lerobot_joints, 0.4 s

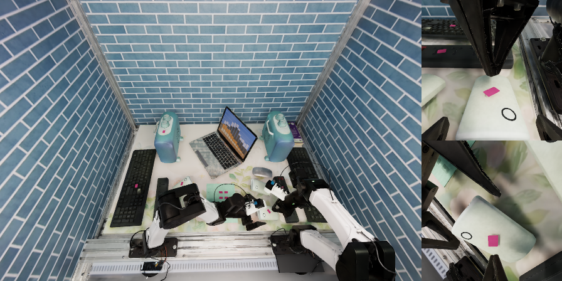R joints 1 58 36 -68 -25 -42, 129 -232 85, 0 43 -90, 67 -67 -32, 0. L joints -70 116 45 47 14 6, 126 -171 55, 7 -92 -39, -100 -7 0, 92. Camera -129 64 884, 64 -1 -77, -2 -100 0
{"right_j1.pos": 1.0, "right_j2.pos": 57.8, "right_j3.pos": 35.5, "right_j4.pos": -67.9, "right_j5.pos": -25.4, "right_j6.pos": -41.8, "right_grip.pos": 0, "left_j1.pos": -69.8, "left_j2.pos": 116.0, "left_j3.pos": 45.4, "left_j4.pos": 47.1, "left_j5.pos": 13.9, "left_j6.pos": 5.6, "left_grip.pos": 99}

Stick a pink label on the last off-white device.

{"right_j1.pos": 0.7, "right_j2.pos": 57.6, "right_j3.pos": 35.9, "right_j4.pos": -68.1, "right_j5.pos": -25.4, "right_j6.pos": -41.8, "right_grip.pos": 0, "left_j1.pos": -69.8, "left_j2.pos": 116.0, "left_j3.pos": 45.4, "left_j4.pos": 47.1, "left_j5.pos": 13.9, "left_j6.pos": 5.6, "left_grip.pos": 100}
